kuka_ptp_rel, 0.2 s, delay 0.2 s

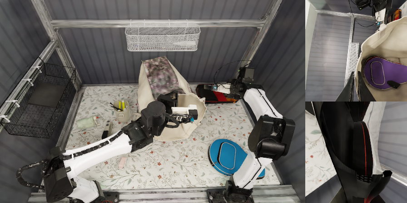R joints -11 105 91 -30 -3 -94, 509 -395 199, 71 -8 -69, 69 -7 72, 23. L joints -60 83 71 12 -31 84, 305 -48 383, 87 -49 0, -6 -10 -99, 7. Camera -137 53 865, 64 -2 -77, -2 -100 0

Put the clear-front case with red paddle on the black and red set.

R: PTP_REL {A1 -0.10, A2 3.66, A3 1.99, A4 3.17, A5 -0.88, A6 -0.88}
R: GRIP(0.0)
L: GRIP(0.0)
